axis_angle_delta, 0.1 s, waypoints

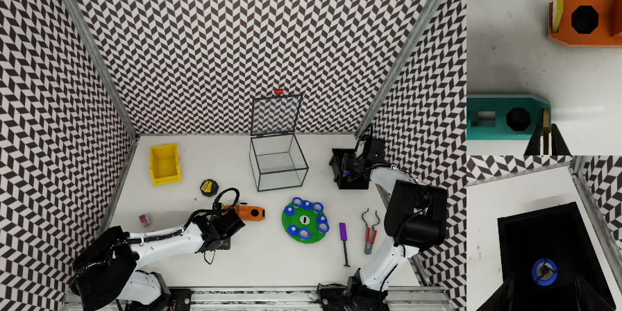R 476 -420 109, 68 -16 -72, -23 -97 0, 59. L 189 128 51, 36 -1 -93, -5 -100 -1, 11. Camera -117 62 886, 63 1 -77, 0 -100 -1

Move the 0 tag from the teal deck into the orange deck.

right position: 0.0 -0.1 0.0; rotation: -0.19 0.98 -0.11 0.2; gripper: 6.0
left position: 0.0 0.0 1.0; rotation: 0.66 0.74 0.11 0.1; gripper: 0.0
